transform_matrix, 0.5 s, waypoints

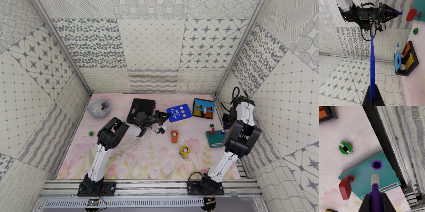R 329 -492 115, -1 0 -100, -46 -89 1, 20. L 390 -116 168, 18 -97 19, 1 -19 -98, 3. Camera -106 -40 878, 63 -1 -78, -1 -100 1
right matrix: 0.888 -0.460 -0.013 0.329 -0.460 -0.888 -0.003 -0.492 -0.010 0.008 -1.000 0.115; gripper: 0.020
left matrix: -0.984 0.011 0.179 0.390 -0.178 -0.187 -0.966 -0.116 0.023 -0.982 0.186 0.168; gripper: 0.003

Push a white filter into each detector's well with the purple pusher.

right matrix: 0.896 -0.443 0.003 0.332 -0.443 -0.896 0.001 -0.499 0.002 -0.002 -1.000 0.093; gripper: 0.006
left gripper: 0.000
